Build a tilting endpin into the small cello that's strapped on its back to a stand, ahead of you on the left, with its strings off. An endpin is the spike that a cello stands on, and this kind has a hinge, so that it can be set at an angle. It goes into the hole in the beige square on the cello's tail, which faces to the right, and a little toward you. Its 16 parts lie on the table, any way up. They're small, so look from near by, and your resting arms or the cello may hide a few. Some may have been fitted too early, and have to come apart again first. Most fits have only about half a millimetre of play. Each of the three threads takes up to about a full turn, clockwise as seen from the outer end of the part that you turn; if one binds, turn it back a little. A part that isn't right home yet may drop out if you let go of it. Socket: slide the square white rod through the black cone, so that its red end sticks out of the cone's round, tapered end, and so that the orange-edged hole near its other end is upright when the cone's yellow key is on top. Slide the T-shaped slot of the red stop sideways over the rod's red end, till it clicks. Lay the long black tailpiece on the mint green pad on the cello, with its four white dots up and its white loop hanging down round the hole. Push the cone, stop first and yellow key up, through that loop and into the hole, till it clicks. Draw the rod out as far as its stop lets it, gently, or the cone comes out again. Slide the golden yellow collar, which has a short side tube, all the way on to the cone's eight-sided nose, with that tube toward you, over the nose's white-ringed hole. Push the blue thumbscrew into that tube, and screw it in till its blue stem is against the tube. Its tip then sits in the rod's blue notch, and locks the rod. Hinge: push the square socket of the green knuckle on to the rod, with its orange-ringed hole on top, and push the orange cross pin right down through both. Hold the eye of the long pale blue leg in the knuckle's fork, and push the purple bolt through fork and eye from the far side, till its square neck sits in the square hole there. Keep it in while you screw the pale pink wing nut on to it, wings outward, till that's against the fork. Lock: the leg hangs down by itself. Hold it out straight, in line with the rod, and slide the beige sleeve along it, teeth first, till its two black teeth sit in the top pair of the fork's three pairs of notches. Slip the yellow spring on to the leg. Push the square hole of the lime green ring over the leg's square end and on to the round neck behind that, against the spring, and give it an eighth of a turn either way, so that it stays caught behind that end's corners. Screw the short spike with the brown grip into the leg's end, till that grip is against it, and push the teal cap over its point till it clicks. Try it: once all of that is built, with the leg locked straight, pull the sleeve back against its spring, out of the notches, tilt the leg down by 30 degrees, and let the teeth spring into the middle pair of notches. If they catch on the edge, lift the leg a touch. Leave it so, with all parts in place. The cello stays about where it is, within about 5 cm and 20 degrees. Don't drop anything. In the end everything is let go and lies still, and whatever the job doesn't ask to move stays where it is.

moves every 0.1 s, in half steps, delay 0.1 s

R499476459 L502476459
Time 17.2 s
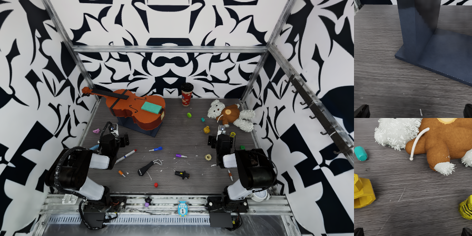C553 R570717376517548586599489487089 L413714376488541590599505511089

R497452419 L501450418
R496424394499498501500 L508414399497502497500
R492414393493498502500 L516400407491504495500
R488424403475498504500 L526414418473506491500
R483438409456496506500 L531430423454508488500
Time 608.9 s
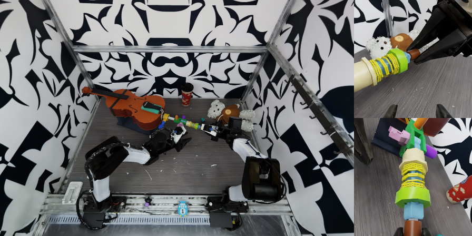C553 R538690372424540551528449582015 L521691360586511550550501414034

R491502486439490529490
R491500486439492529490
R491500486439492529490
R492500488438494527490
R492498488436494529490
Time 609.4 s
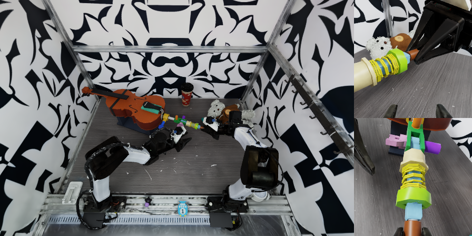C553 R538690371418545534529481594015 L521691360586511550550501414034

R494498486439494529490
R495498488439494529490
R494498486441494527490
R492496488441496527490
R495496488441496527490
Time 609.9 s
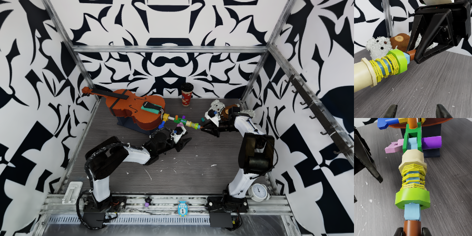C553 R537691371412544517527517595014 L521691360586511550550501414034

R494496489441498527490
R498496490438498527490
R499498489438498524490
R501498490452500521490
R499498489467502516490
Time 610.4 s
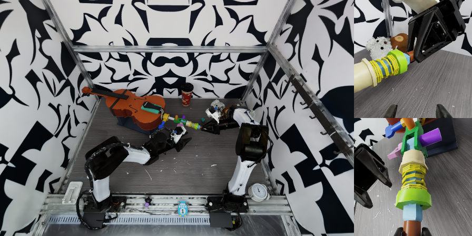C553 R537691370407538501521548585014 L521691360586511550550501414034

R500498492479502511490
R500498494483502509490
R500498497483504509490
R501498499483504509490
R500498500488504508490
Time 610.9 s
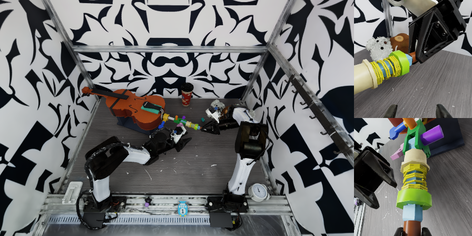C553 R537691369406535498519554582014 L521691360586511550550501414034

R500498500492502506490
hold
hold
hold
hold
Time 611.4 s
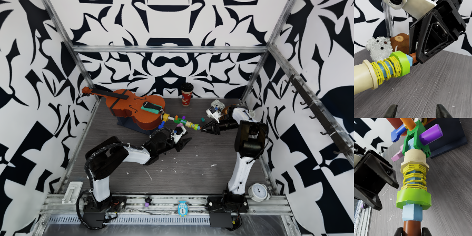C553 R537691369405532497518559579014 L521691360586511550550501414034

hold
R501500501503500500527
R500500500504500498527
R499500501512504495521
R497500503519506493500
R496496502526510489500
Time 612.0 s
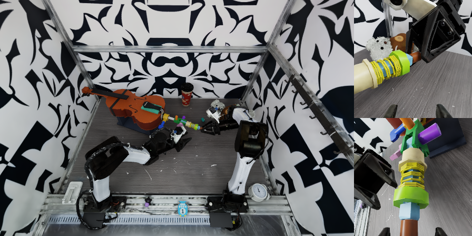C553 R537692369406533498519558579040 L521691360586511550550501414034

R497486506533512487500
R498482509544510484500
R501488514551508482500
R502496515557506479500
R502500518560506476500
